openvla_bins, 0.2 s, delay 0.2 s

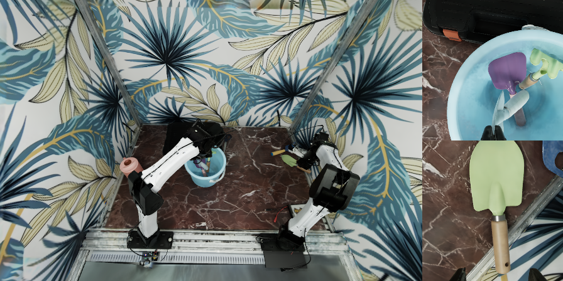R 529 127 919, 14 39 91, 70 -69 19, 51. L -67 63 762, -22 21 95, 97 -8 24, 2. Camera 886, 3 -62 -78

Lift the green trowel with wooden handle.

132 129 130 128 130 128 142 128 128 128 128 128 128 0
